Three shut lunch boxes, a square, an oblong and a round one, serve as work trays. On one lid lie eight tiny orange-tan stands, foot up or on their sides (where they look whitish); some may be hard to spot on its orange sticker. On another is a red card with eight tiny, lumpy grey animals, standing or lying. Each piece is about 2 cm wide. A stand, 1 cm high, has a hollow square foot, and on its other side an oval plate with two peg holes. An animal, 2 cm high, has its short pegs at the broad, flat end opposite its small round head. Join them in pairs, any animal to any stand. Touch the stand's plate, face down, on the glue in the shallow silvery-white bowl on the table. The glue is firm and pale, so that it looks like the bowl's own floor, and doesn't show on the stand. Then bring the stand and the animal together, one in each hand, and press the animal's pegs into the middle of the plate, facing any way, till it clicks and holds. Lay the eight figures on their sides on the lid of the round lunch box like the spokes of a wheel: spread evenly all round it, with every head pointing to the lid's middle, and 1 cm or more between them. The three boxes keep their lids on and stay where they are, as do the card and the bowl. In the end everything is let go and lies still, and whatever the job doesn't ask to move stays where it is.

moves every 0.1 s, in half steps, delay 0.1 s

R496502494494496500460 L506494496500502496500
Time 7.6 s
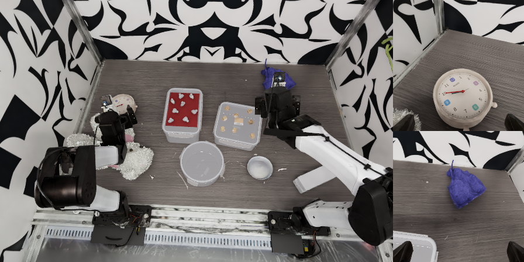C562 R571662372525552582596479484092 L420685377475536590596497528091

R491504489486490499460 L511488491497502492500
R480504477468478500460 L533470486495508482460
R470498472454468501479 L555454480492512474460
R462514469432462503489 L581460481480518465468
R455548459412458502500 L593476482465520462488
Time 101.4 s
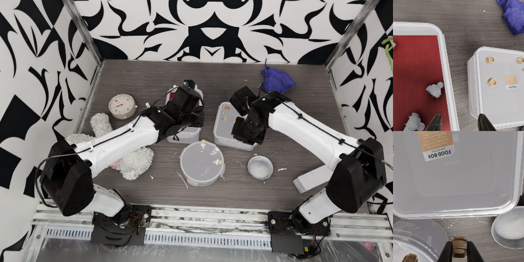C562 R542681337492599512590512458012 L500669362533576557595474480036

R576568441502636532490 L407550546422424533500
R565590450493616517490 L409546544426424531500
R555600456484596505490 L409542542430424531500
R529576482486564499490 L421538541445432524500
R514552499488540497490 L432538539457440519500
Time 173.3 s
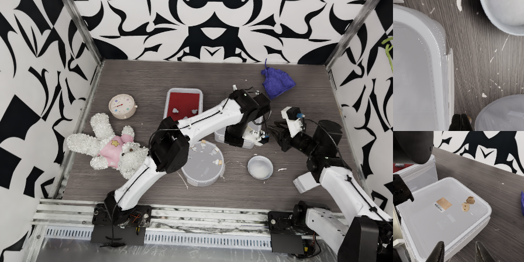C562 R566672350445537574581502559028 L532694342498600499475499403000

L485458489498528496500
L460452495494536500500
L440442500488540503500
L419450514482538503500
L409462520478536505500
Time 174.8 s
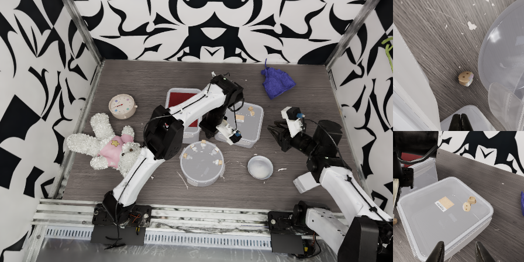C562 R566672350445537574581502559028 L510697351482597481443474422000

L498492474490502501500
L498492474490502501500
L498492476490502501500
L497492478492502503500
L495492480492502505500
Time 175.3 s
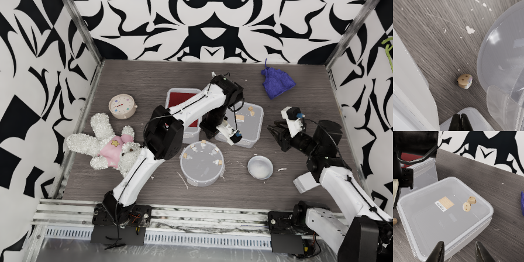C562 R566672350445537574581502559028 L511697350484596479442474423000

L491492483494502504500
L487492487494500504500
L485492489494500506500
L487490491496500506500
L487490493496500504500
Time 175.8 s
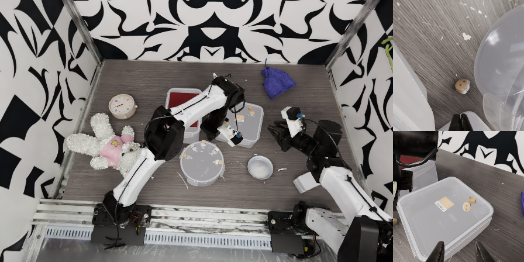C562 R566672350445537574581501559028 L512698349484596478441473424000

L487490493496500504500
L487490493496500504500
L487490493496500506500
L487490493496500506500
L487490491496500506500
L483494489494500506500
L483496487495500508500
L483496487495500508500
L483496487495500508500
L481496487495500508500
L483496487495500508500
L481502485495500508500
L481508483495500508500
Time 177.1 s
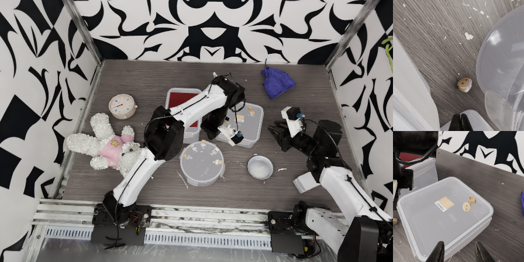C562 R566672350445537574581501559028 L512697349485597479441474424000

L481518481494500506500
L487520487
L496520494
L511520507509498491500
L521520519515498487500
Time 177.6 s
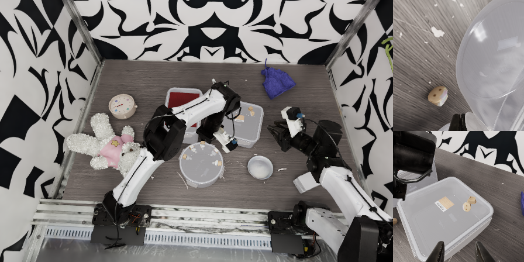C562 R566672350445537574581501559028 L505702343475592471444461427000

L532522526519498483500
L538518531521498481500
L542520535521500479500
L547520539521500479500
L547520539521500479500
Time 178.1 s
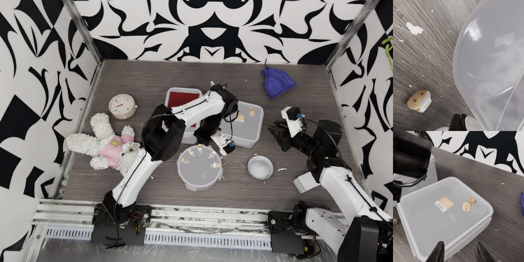C562 R566672350445537574581501559028 L503702341473591469445458427000

L547520539521498479500
L547520539521498479500
L547520539521500479500
L545520537521500479500
L540518535519500481500
L534516530517500483500
L530512526513500487500
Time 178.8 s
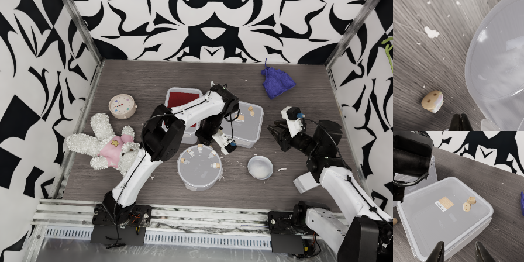C562 R566672350445537574581501559028 L505703343477593472444464426000

L521510521509500489500
L515506515508500493500
L509504509
L504502504
hold
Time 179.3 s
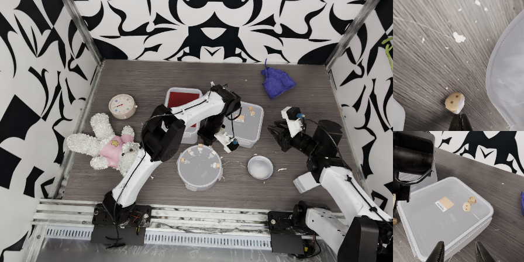C562 R566672350445537574581501559028 L509705346482596478442471424000

hold
L502500498
L504500498
L508498495500502500500
L512498493
L513496491500504498500
L515496491500504498500
L513496491500504498500
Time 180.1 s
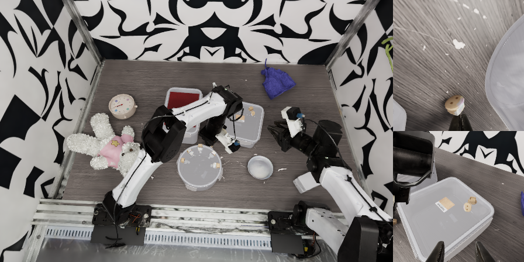C562 R566672350445537574581501559028 L510704345481596479441472424000

L516494493500506496500
L512494493
L510494495
L508496497
L508494497
